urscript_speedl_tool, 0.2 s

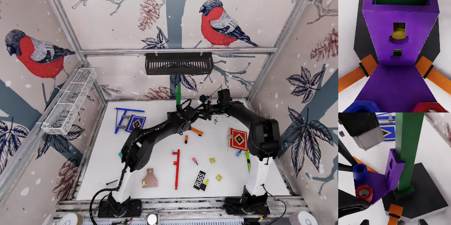R 155 700 595, -87 44 21, 24 1 97, 41. L 55 767 554, -6 79 61, 100 0 9, 73. Camera 876, -1 76 65, 100 1 0

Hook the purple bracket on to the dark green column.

speedl(in_tool([0.000, 0.000, 0.000, 0.00, 0.00, 0.00]), a=5) # right
rq_move(139) # right
speedl(in_tool([0.004, 0.000, -0.001, 0.00, 0.00, 0.00]), a=5) # left
rq_move(161) # left
